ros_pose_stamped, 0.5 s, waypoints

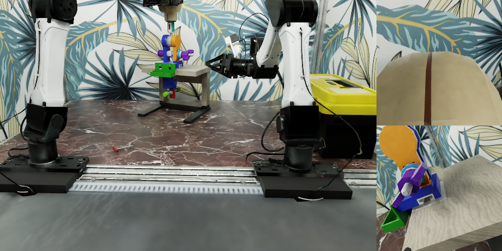R 462 -114 203, 42 91 -2, 84 -39 -38, 48. L 491 39 424, 89 -41 -18, -41 -91 1, 90. Camera -658 -73 354, 95 4 -32, 4 -100 0
right_pose: {position: {x: 0.4617, y: -0.1137, z: 0.2025}, orientation: {x: -0.665, y: -0.261, z: -0.505, w: 0.485}}
right_gripper: {position: 0.0480}
left_pose: {position: {x: 0.4912, y: 0.0387, z: 0.4240}, orientation: {x: 0.752, y: -0.162, z: 0.624, w: 0.137}}
left_gripper: {position: 0.0898}

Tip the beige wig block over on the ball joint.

right_pose: {position: {x: 0.4533, y: -0.1058, z: 0.2403}, orientation: {x: -0.692, y: -0.161, z: -0.413, w: 0.569}}
right_gripper: {position: 0.0479}
left_pose: {position: {x: 0.4913, y: 0.0385, z: 0.4240}, orientation: {x: 0.752, y: -0.162, z: 0.624, w: 0.138}}
left_gripper: {position: 0.0899}
